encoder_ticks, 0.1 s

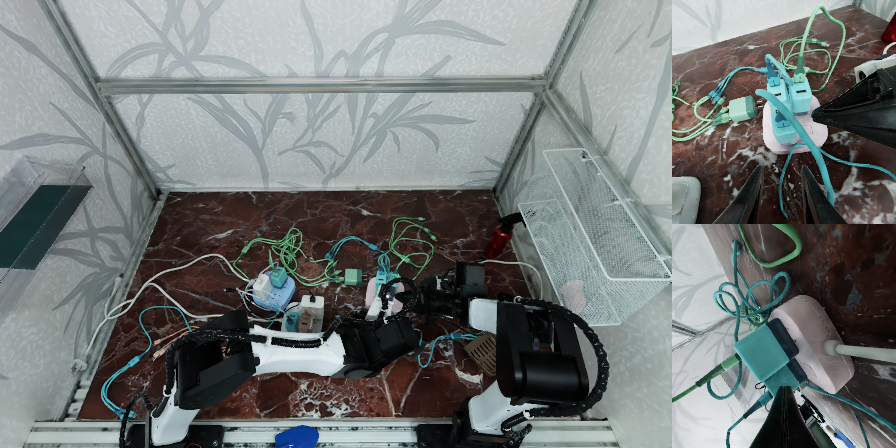R joints -5 90 32 4 -56 66, 312 -195 69, 40 79 -46, -58 -18 -80, 1. L joints -72 120 80 -13 -46 -35, 260 -130 84, 81 -18 -55, -30 -95 -13, 34. Camera -130 -42 889, 64 1 -77, 0 -100 -1
1990,3077,2413,2089,1415,2797,1,1227,3414,2958,1904,1523,1644,34

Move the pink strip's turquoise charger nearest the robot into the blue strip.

1990,3077,2413,2089,1415,2797,2,1232,3425,2946,2032,1483,1649,33
